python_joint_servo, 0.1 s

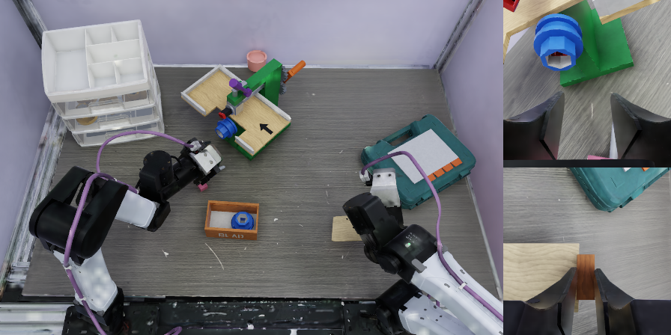R joints 35 42 31 -47 44 19, 190 -303 122, 71 -35 -62, -11 -91 39, 17. L joints -23 104 30 64 21 29, 387 90 97, 70 -69 -16, -68 -60 -42, 46. Camera -153 4 980, 49 -1 -87, -1 -100 0
right.servo_j([0.616, 0.739, 0.533, -0.823, 0.773, 0.336])
right.gripper.move(0.017)
left.servo_j([-0.402, 1.812, 0.526, 1.115, 0.367, 0.509])
left.gripper.move(0.046)

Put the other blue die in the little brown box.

right.gripper.move(0.001)
left.servo_j([-0.401, 1.800, 0.570, 1.135, 0.309, 0.505])
